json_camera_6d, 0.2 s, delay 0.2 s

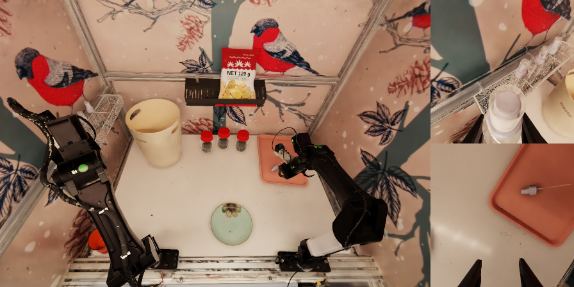R 316 133 876, -15 41 90, 87 -37 31, 40. L -428 10 561, -72 -14 68, 62 -58 53, 36. Camera 916, 3 -66 -75
{"right": {"position": [0.316, 0.133, 0.876], "rotation": [-0.464, -0.832, 0.304, 0.873, -0.372, 0.315], "gripper": 0.040}, "left": {"position": [-0.428, 0.010, 0.561], "rotation": [-0.321, -0.806, -0.497, 0.619, -0.576, 0.533], "gripper": 0.036}}

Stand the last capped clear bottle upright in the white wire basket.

{"right": {"position": [0.316, 0.133, 0.876], "rotation": [-0.464, -0.832, 0.305, 0.873, -0.372, 0.316], "gripper": 0.040}, "left": {"position": [-0.485, -0.013, 0.570], "rotation": [-0.286, -0.787, -0.546, 0.579, -0.596, 0.556], "gripper": 0.014}}
